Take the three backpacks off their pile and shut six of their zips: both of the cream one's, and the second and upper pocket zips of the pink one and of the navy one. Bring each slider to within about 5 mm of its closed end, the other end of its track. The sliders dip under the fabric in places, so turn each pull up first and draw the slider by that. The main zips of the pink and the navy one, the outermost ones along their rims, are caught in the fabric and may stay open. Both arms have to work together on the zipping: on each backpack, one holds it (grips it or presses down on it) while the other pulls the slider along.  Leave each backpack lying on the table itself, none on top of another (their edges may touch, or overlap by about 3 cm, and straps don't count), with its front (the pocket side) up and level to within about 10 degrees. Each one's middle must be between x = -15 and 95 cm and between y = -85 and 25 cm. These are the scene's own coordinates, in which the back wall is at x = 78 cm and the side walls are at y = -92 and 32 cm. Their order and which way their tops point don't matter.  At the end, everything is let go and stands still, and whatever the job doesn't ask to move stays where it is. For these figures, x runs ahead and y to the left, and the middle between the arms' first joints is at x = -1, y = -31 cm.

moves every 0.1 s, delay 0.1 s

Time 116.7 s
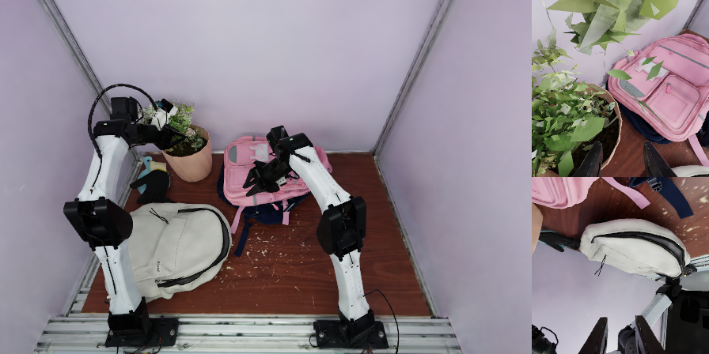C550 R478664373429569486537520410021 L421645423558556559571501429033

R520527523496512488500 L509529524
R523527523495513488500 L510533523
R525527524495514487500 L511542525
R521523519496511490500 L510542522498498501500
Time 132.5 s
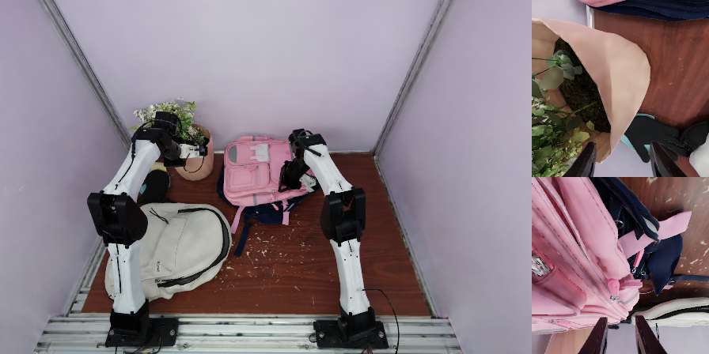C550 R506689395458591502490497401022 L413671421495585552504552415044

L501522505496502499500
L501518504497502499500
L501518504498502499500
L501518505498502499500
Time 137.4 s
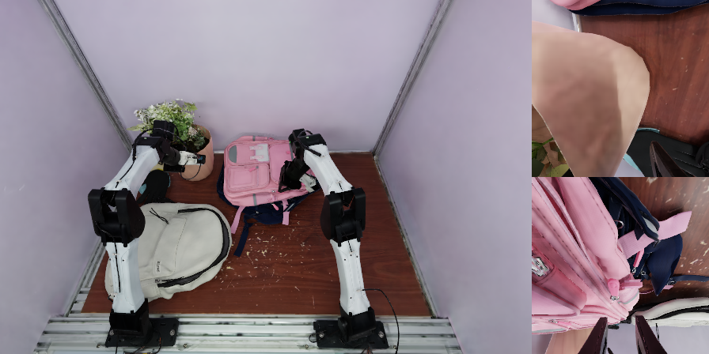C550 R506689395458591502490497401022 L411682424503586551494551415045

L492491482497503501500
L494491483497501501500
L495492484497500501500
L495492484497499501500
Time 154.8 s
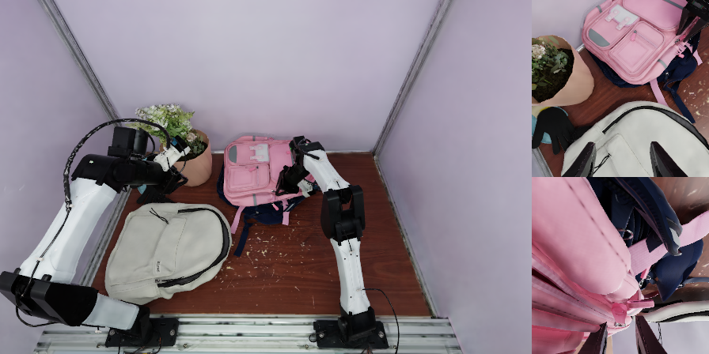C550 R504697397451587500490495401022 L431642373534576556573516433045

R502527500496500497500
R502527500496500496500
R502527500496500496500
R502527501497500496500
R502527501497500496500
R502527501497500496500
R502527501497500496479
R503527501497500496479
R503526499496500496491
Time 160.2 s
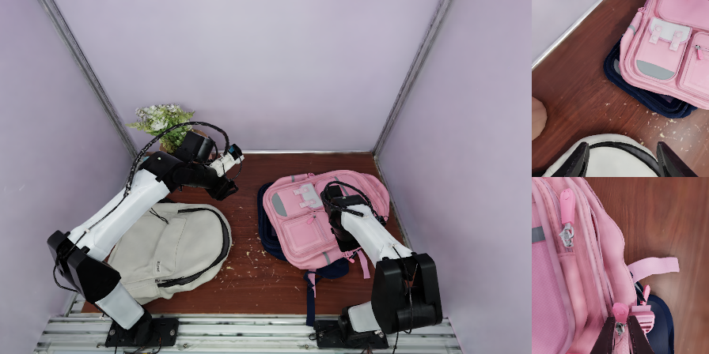C550 R564695342542590507514501401009 L469652373544579542562507422056

R518488464501497481492 L539513496499500499500
R518488463501498481492 L539514494498499499500
R517488464501498480492 L539514493498499499500
R517488466501499480492 L539514492499499498500
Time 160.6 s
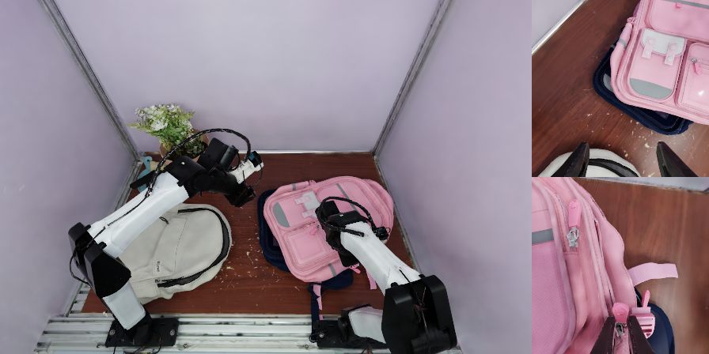C550 R567695333553584511517502402009 L483656369547580538558504419056

R517488467501499480492 L537515491499499499500
R515488475500499484492 L537515489499499499500
R514487481499500487492 L537516488498499499500
R513487488498500490492 L534515488498499499500
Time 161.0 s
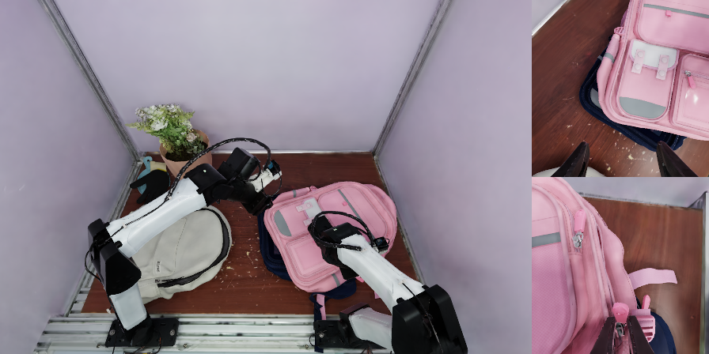C550 R568695326562577515519503402009 L496660363549580535556502417056

R512488490498500492492 L524511493
R512489491498500492492 L519509495500498500500
R511489491498499492492 L516508497
R511489492498499492492 L516509496500498500500
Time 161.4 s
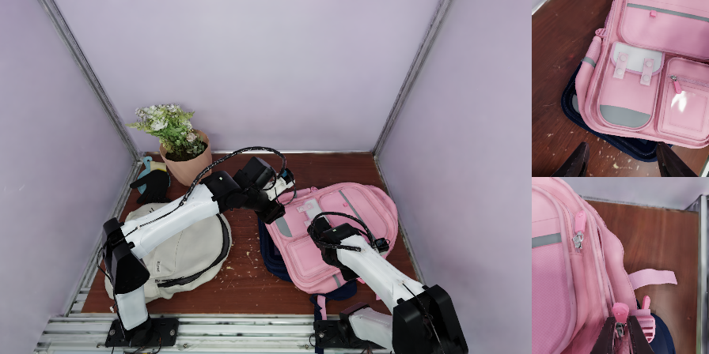C550 R568694325563576514519503402009 L504663359550580532554500416056

R511489492498500492492 L515510496
R511489492498500492492 L512509497
R511489492498499492492 L510508500500498500500
R511489492498499492492 L509507500
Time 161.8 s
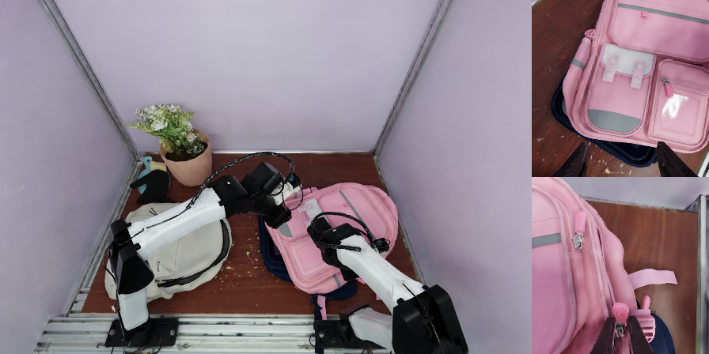C550 R568694325563576514518503402009 L508665356551580531553499415056

R511489492498499492492 L508507500
R511489492498499492492 L509507500
R511489492498499492492 L509507500500499501500
R511489492498499492492 L506507502
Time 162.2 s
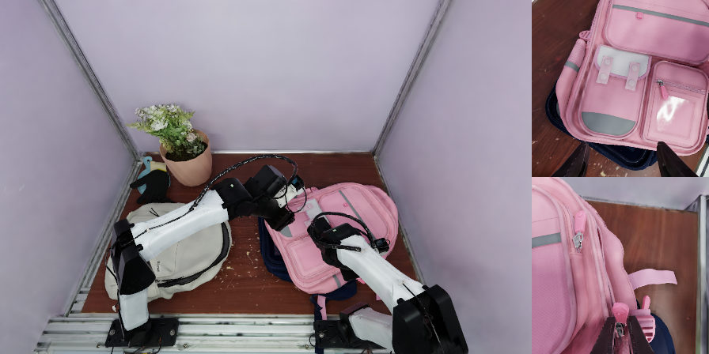C550 R569694325563576514518503402009 L511665354551580531553499415056

R510490492498499493492 L503507503
R507492494498500495492 L501507503
R504495496499500497492 L500507503
R502497498 L500507503
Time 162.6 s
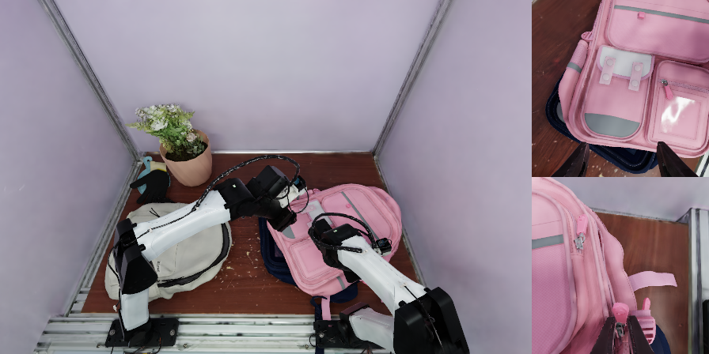C550 R571692324567573513519500402009 L512665354552580531553499415056

R501498499 L500506503
R501498499 L501506503
R501498500 L500507503
R501498500 L500507503
R501498500 L500507503
R501498500 L500507503
R501498500 L500507503
R501498500 L500507503
L500507503
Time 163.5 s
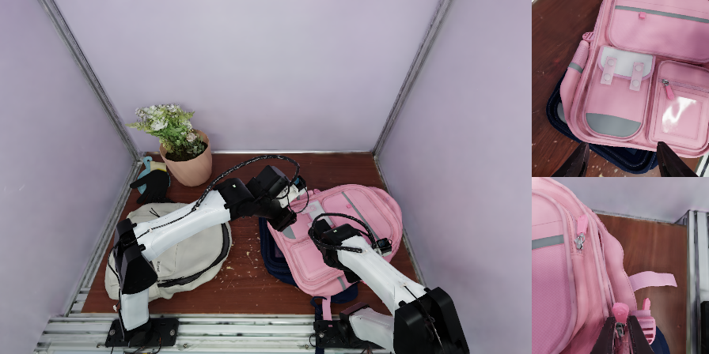C550 R571692323568572513519500402009 L512665354552580531553499415056

L500507503
L500505502
L500502501
hold
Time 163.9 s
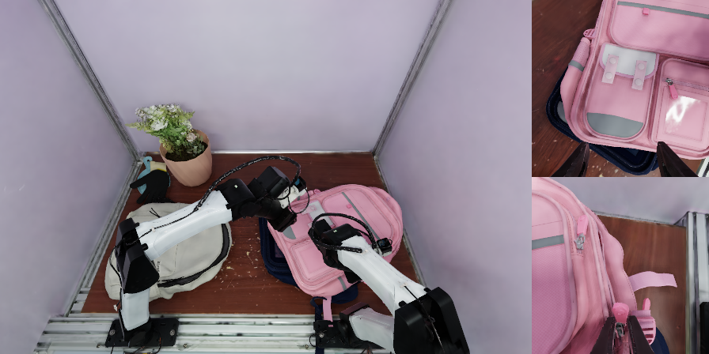C550 R571692323568572513519499402009 L512667355550581531554499416056

hold
L501504492501508500500
L502508484501516500500
L503513477500523500500
R500499500 L503512473500528499500
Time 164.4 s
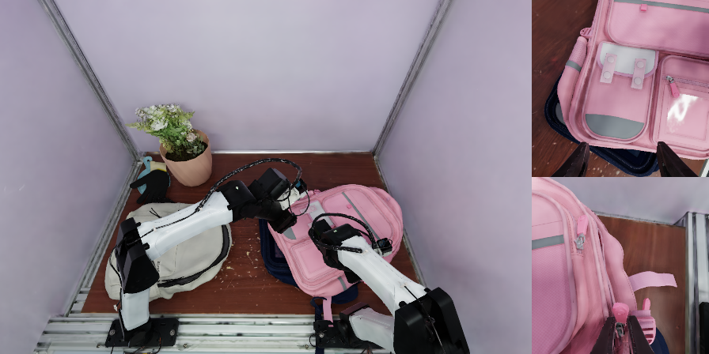C550 R571692323568572513519499402009 L512670354551581528549500413056

L512512477501524497500
L519516482502518496500
L518512487502512495500
L523522491501509497500
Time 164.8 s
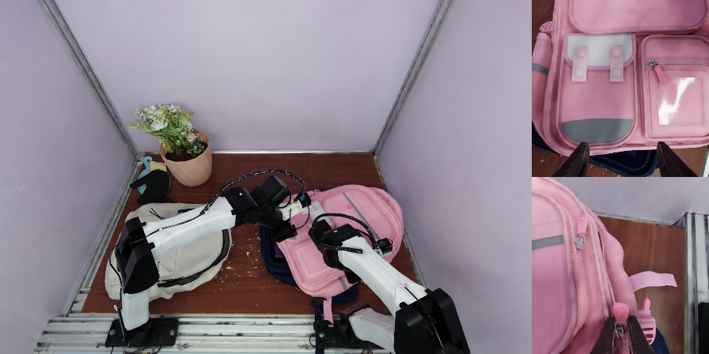C550 R571692323568572513519499402009 L515676349555581519532500405056

L525533496499506499500
L525537499499504500500
L523538499499503500500
L522532500500503498500
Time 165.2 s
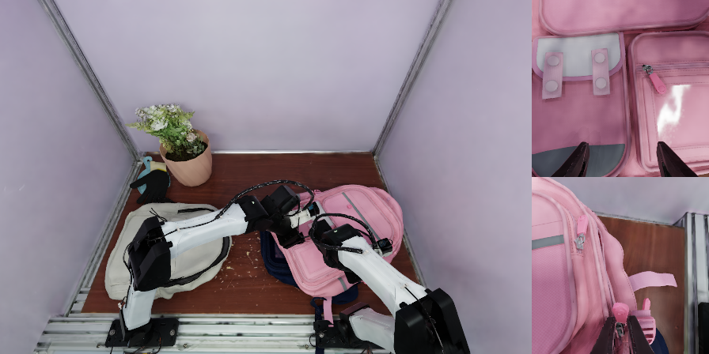C550 R571692323568572513519499402009 L522686348555582516528500404056

L516526501501502496500
L510526501500501497500
L500527497498501501500
L494527494497501504500
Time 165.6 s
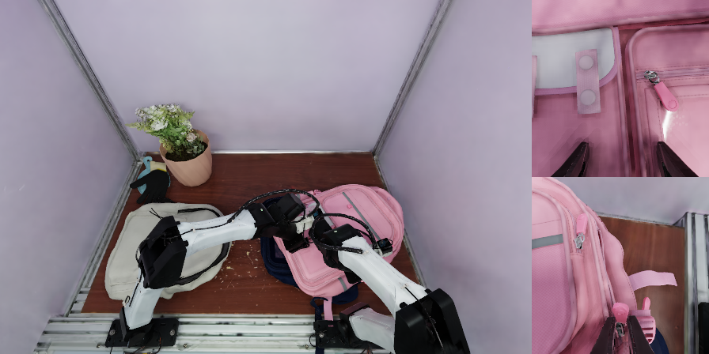C550 R571692323568572513519499402009 L527694348557580516527501404056

L490529492495501506500
L488532491495501508500
L486535490494501509500
L484537489493501510500
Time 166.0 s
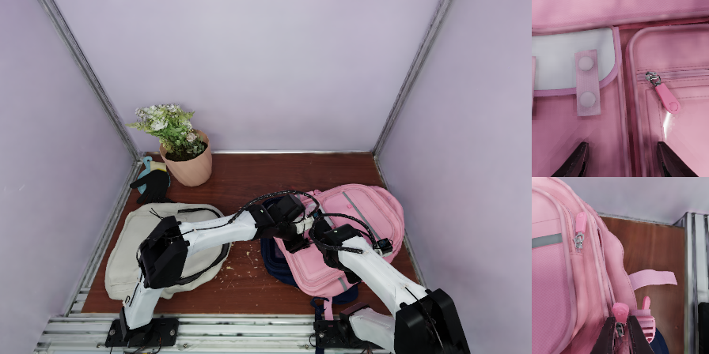C550 R571692323568572513519499402009 L527695349558580517527501404056

L483539489493501511500
L481541488493501512500
L480543487492500513500
L479545487492500513500
L479545487492500513500
L479544487492501513500
L479544486492501513500
L479544487492501513500
L479544487492501513500
L479544487492501514500
L479544487492501514500
L479544487492501514500
R499499501500500500515 L479544487492501513500
R500499500500500500515 L479544486492501513500
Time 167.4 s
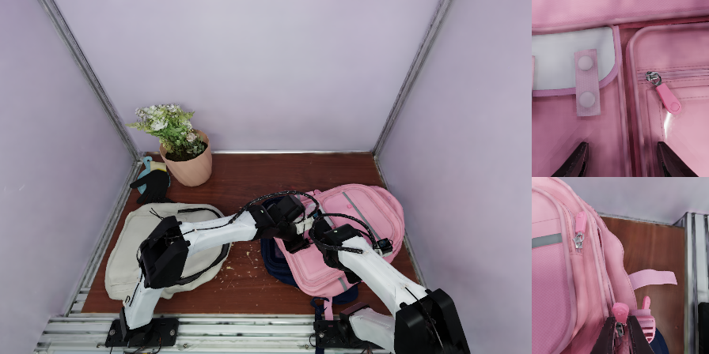C550 R571691323568572513519499402010 L527695349558580517527501404056

R500494500500500500513 L479544487492501514500
R500494495 L477543486491501514500
R502497494496500506500 L477542486491501514500
R504500493494500511500 L477542486492501514500
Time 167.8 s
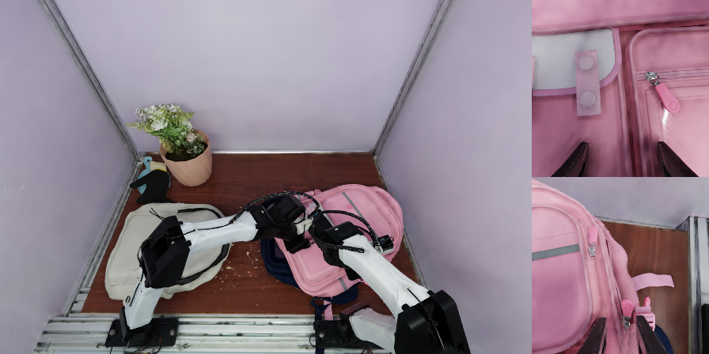C550 R571688325569571516520503402023 L528695349558580517527501404056

R504504493492500516500 L477542485492501514500
R500508495491498520500 L477542486491501514500
R497513498491496523500 L477542485491501514500
R495517500492494525500 L477542486492501514500
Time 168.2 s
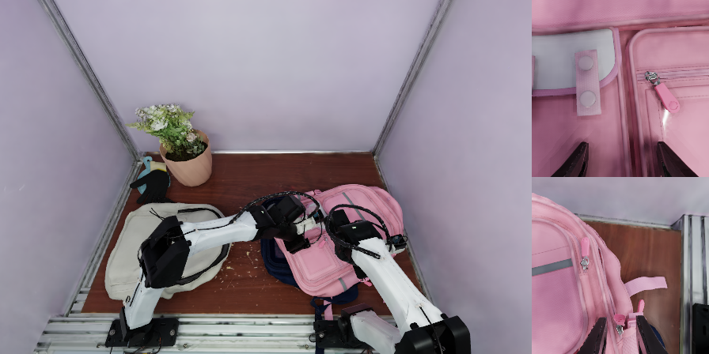C550 R576685323562578511515502401023 L528696349558580517527501404056

R492517502493493522500 L477542486492501514500
R487514507497492517500 L477542485492501514500
R484510510500492513500 L477541485491501514500
R485509510501494510500 L477541486492501514500
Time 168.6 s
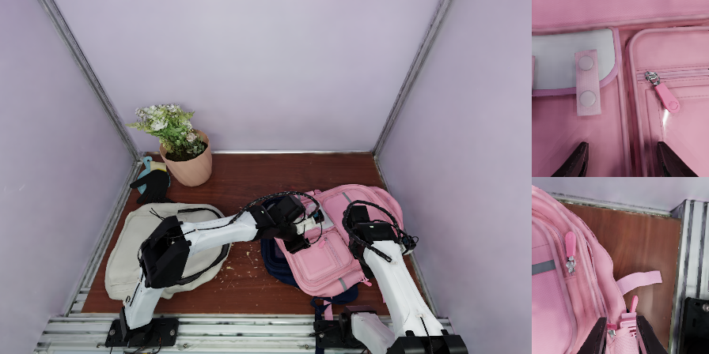C550 R577687322550586506516498401023 L528696349558580517527501404056

R488508508501496509500 L477542486492501514500
R490509504500498507500 L477542486492501514500
R491510502499499506500 L477542486492501514500
R491510502500499506500 L477541485491501514500
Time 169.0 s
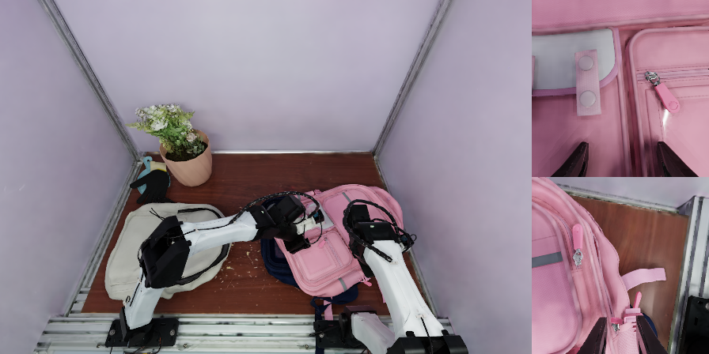C550 R576687323548588508519498402023 L528696349558580517527501404056

R492510502500499506500 L477541486491501514500
R492510502500499506500 L478540486492501513500
R492510502500499506500 L478540486492501513500
R491509502500499506500 L478540486492501513500
R491509502500499506500 L478539486492501513500
R491510502500499506500 L478539486492501513500
R492510502500499506500 L478539486492501513500
R492510502500499506500 L478539486492501513500
R492510502500499506500 L478539486492501513500
R491510502500499506500 L478539486492501513500
R491510502500499506500 L478539486492501513500
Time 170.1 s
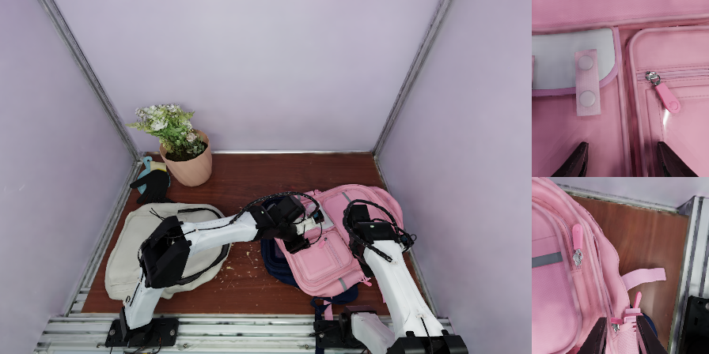C550 R576687323547588508519498402023 L528696349558580517527501404056

R492509501499499505500 L478539486492501513500
R493509501499499504500 L478539486492501513500
R494508501499499504500 L478539486492501513500
R494508501499500504500 L478539486492501513500
R494508500499500504500 L478539486492501513500
R494508501499500504500 L478539486492501513500
R495508501499500504500 L478539486492501513500
R494508501499500504500 L478539486492501513500
R494508501500499504500 L478539486492501513500
R494508501500499504500 L478539486492501513500
R494508500500500504500 L478539486492501513500
R494508500500500504500 L478539486492501513500
R494508500500500504500 L478539486492501513500
R494508500500500504478 L478539486492501513500
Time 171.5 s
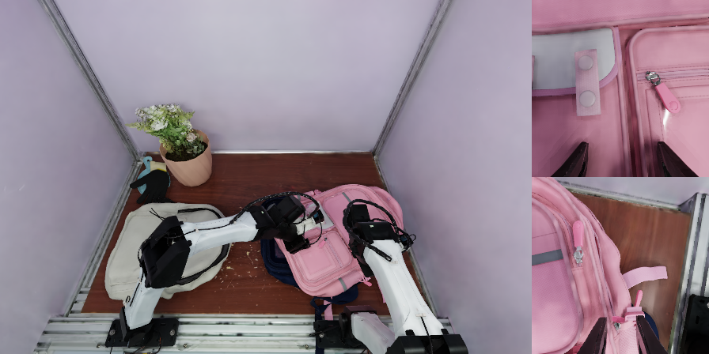C550 R575687323547588508519498402023 L528696349558580517527501404056

R495508500500500504478 L478539486492501513500
R495507500499500504491 L478539486492501513500
R496507500499500503500 L478539486492501513500
R496507500499499503500 L478539486492501513500
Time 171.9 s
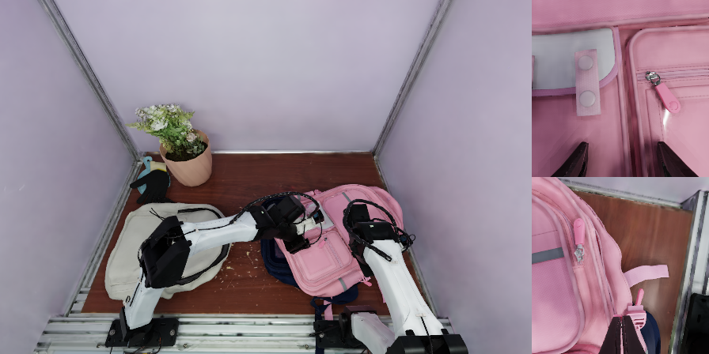C550 R575688323546589508520499402000 L528696349558580517527501404056

R496507500 L478539486492501513500
R496507499 L478539486492501513500
R496507499 L478539486492501513500
R496507499 L478539486492501513500
R497507499 L478539486492501513500
R497507499 L478539486492501513500
R497507499 L478539486492501513500
R496507499 L478539486492501513500
R496507499 L478539486492501513500
R497506499 L478539486492501513500
R497505499 L478539486492501513500
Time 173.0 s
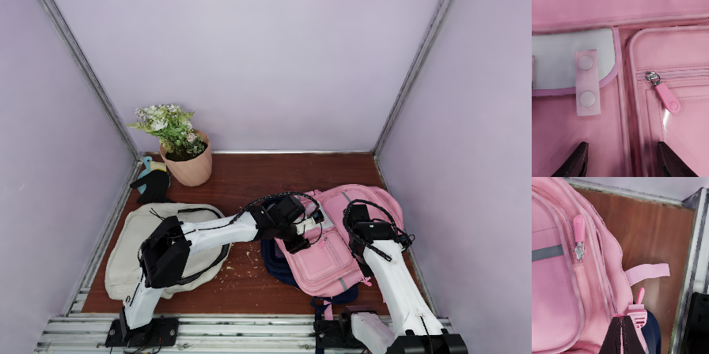C550 R574688324545589508520499402000 L528696349558579517527501404056

R498505499 L478539486492501513500
R498505499 L478539486492501513500
R498505499 L478539486492501513500
R497505499 L478539486492501513500
R498505499 L478539486492501513500
R498505499 L478539486492501513500
R498505499 L478539486492501513500
R498505499 L478539486492501513500
R498505499 L478539486492501513500
R498505499 L478539486492501513500
R497505499 L478539486492501513500
R498505499 L478539486492501513500
R498504499 L478539486492501513500
R499504499 L478539486492501513500
R498503499 L478539486492501513500
R499503499499500501524 L478539486492501513500
R498503499499500501524 L478539486492501513500
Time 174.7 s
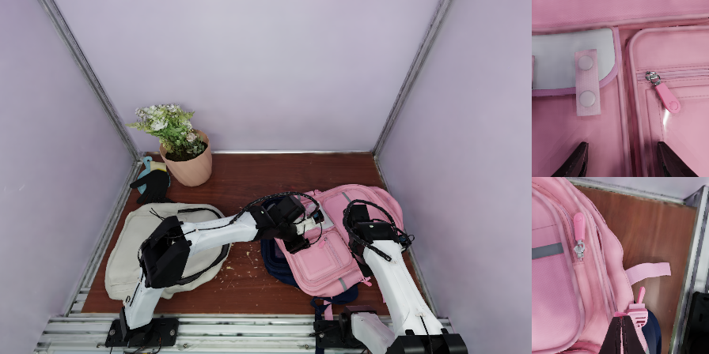C550 R574689324544589508520499402003 L528696349558579517527501404056

R499503499499500501518 L478539486492501513500
R499503499 L478539486492501513500
R499503499 L478539486492501513500
R498503499 L478539486492501514500
R499506499498500508500 L478539486492501513500
R501508499496500514500 L478539486492501513500
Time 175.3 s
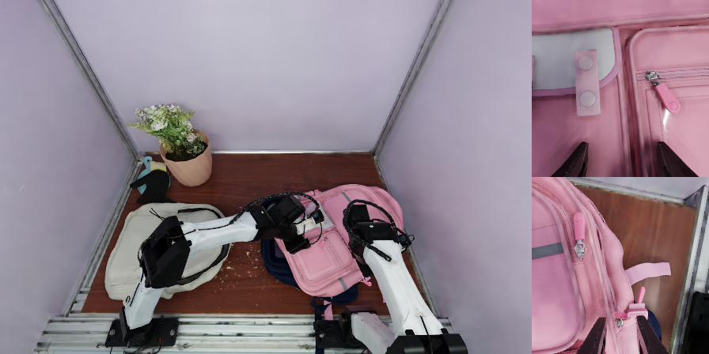C550 R574689324543590508520499402024 L528696349558579517527501404056

R502509500495500520500 L478539486492501513500
R498509503495497523500 L478539486492501513500
R494505504497495518500 L478539486492501513500
R492503503498494512500 L478539486492501513500
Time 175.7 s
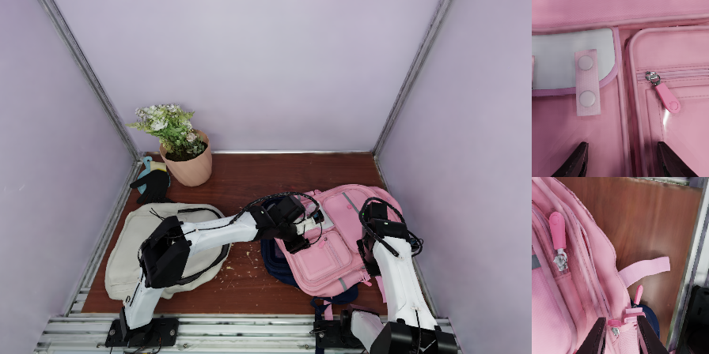C550 R577691323529596503516498401024 L528696349558579517527501404056

R492500503500494507500 L478539486492501514500
R494499502500496504500 L478539486492501513500
R495498502500498503500 L478539486492501513500
R497498502 L478539486492501513500
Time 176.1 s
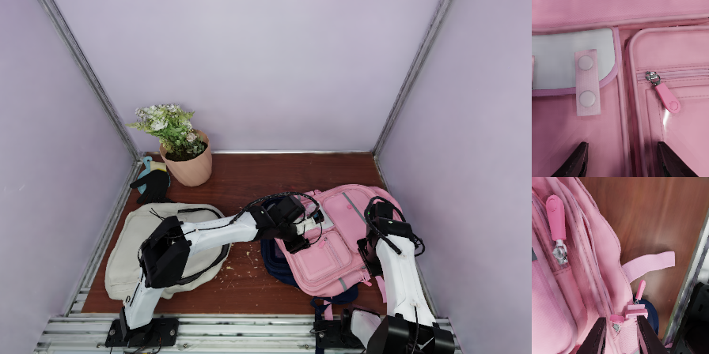C550 R575692323522597503520499402024 L528696349558579517527501404056

R498498501 L478539486492501514500
R498498501 L478539486492501514500
R498498502 L478539486492501513500
R498498502 L478539486492501513500
R498498501 L478539486492501513500
R498498501 L478539486492501514500
R498498502 L478539486492501514500
R498498502 L478539486492501513500
R498498501 L478539486492501513500
R498498501 L478539486492501514500
R498498501 L478539486492501514500
R498498502 L478539486492501513500
R498498502 L478539486492501513500
R498498501 L478539486492501514500
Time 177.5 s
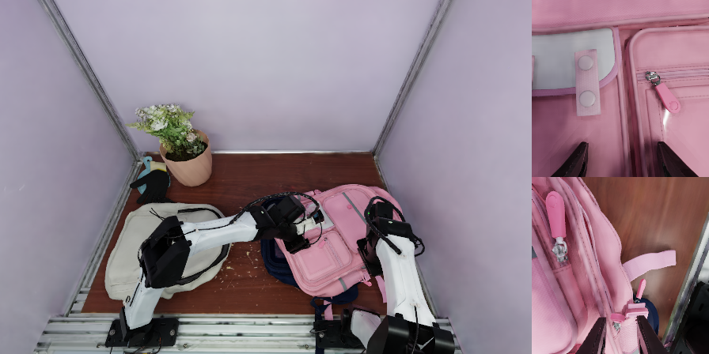C550 R575692323521598503520499402024 L528696349558579517527501404056

R499498501 L478539486492501514500
R499498501 L478539486492501513500
R499498502 L478539486492501513500
R499498502 L478539486492501513500
R499498502 L478539486492501514500
R499498502500500501476 L478539486492501514500
R499498501500500501476 L478539486492501513500
R500498499499500500490 L478539486492500513500
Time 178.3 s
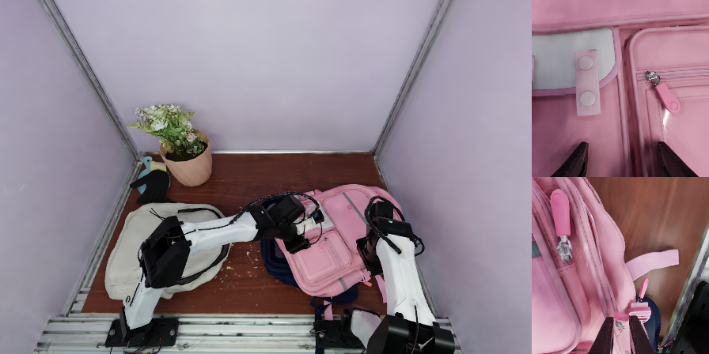C550 R574692324521598504521499402011 L528696349558579517527501404056

R500498499499500500490 L478539486492500514500
R500498499499500500490 L478539486492500514500
L478539486492500514500
L478539486491501513500
L478539485491501513500
L478539485491501513500
L478539486492500514500
L478539486492500514500
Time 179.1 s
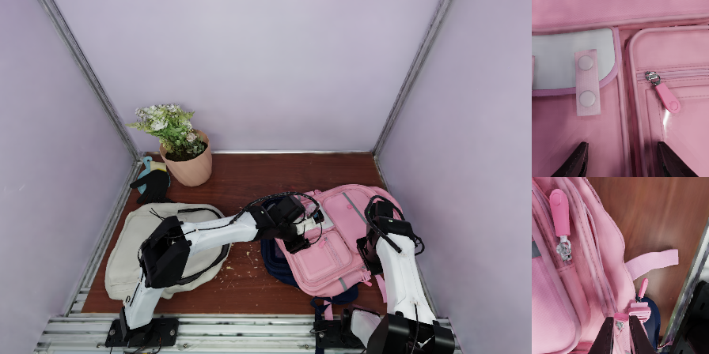C550 R574692324520598503521499402011 L528696349558579517527501404056

L478539486492500514500
L478539486491501514500
R499498499502500492490 L478539485491501513500
R498497499504500484490 L478539485491501513500
R498496498506501477490 L478539486492501514500
R498497496507501475490 L478539485492501514500
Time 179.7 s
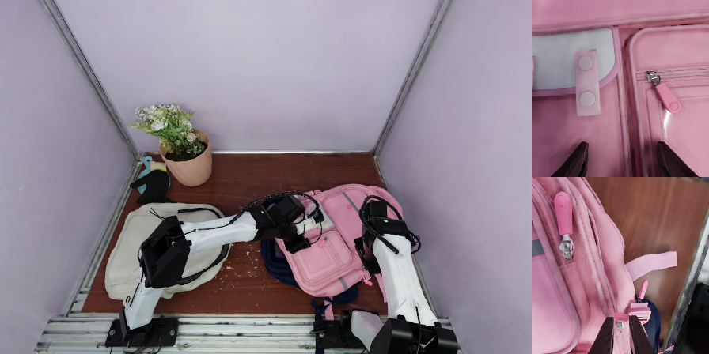C550 R574691324529595505521498402011 L528696349559579517527501404056

R498498496507501475490 L478539485492501514500
R499498496507502475490 L478540485492501514500
R499499496508502475490 L478539485492501514500
R499499496508502475490 L478539485492501514500
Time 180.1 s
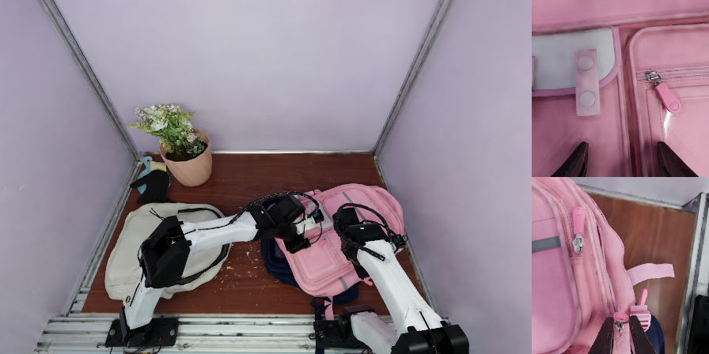C550 R573690324553584511521499402011 L528696349558579517527501404056

R510498503506494481490 L478539485492501514500
R522498509504486488490 L478539485492501514500
R530497517502479492490 L478539485492501514500
R533495523501473492490 L478539485491501514500
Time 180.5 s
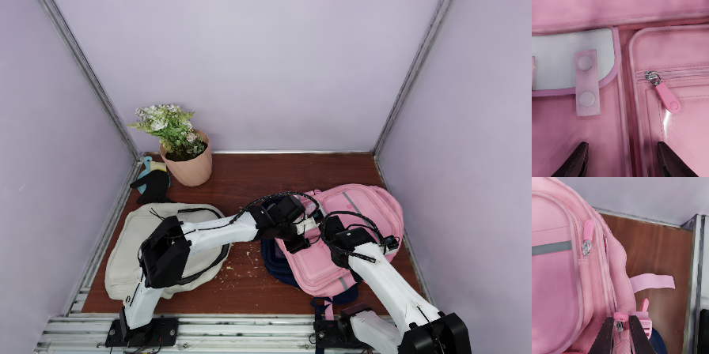C550 R575690324563576518527501404011 L528696349559579517527501404056

R531493529501471490490 L476540487491500514500
R527492535502469490490 L475540488491500515500
R524493538501468490490 L474540488491500515500
R521493542502468490490 L474540489491499515500
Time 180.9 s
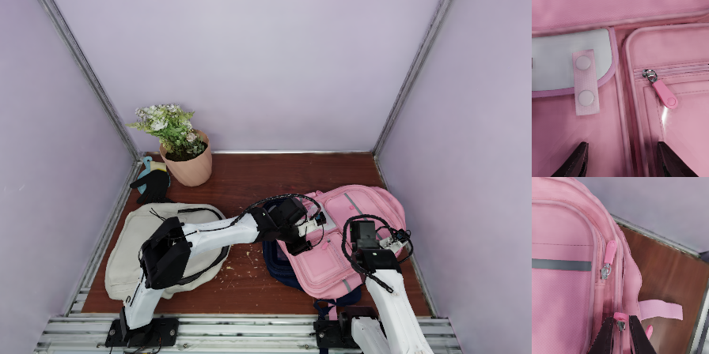C550 R583690328557575532549500413011 L529696347560579516525500403056

R518493544503467491490 L473540489491499515500
R516491547504467491490 L473539489492499515500
R513491549505466492490 L473539489492499515500
R510491551506465492490 L473539489491499515500
